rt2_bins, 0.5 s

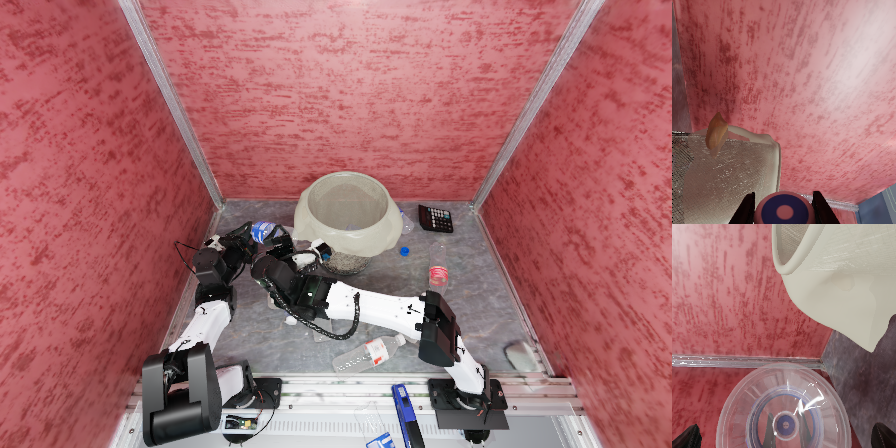R 310 194 295, 97 18 -19, -15 -21 -96, 89. L 379 304 261, 96 -28 0, 8 25 97, 29. Camera -117 63 882, 64 -1 -77, 0 -100 1

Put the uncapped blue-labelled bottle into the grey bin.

0 130 128 127 128 129 127 207 128 128 129 128 127 128 255
